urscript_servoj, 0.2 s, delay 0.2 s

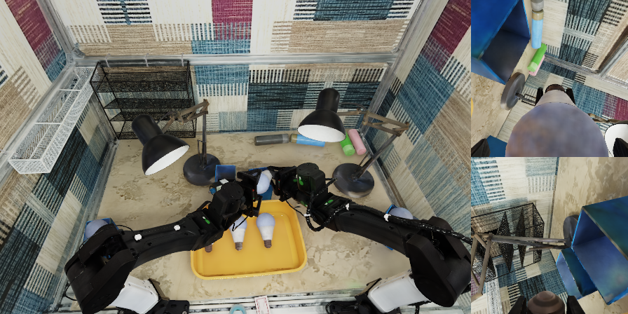R joints 37 83 47 17 2 98, 367 -43 191, 77 53 -35, -37 -8 -93, 30. L joints -49 78 42 22 -13 -109, 309 4 206, 78 -57 -27, 37 6 93, 90. Camera -163 71 886, 65 0 -76, 1 -100 0
servoj([0.6533, 1.4420, 0.8157, 0.2989, 0.0345, 1.7141]) # right
rq_move(172) # right
servoj([-0.8592, 1.3623, 0.7246, 0.3773, -0.2221, -1.8967]) # left
rq_move(6) # left

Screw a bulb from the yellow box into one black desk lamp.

servoj([0.6533, 1.4420, 0.8157, 0.2989, 0.0345, 1.7128]) # right
rq_move(216) # right
servoj([-0.8484, 1.3851, 0.7528, 0.3723, -0.2145, -1.8959]) # left
rq_move(7) # left
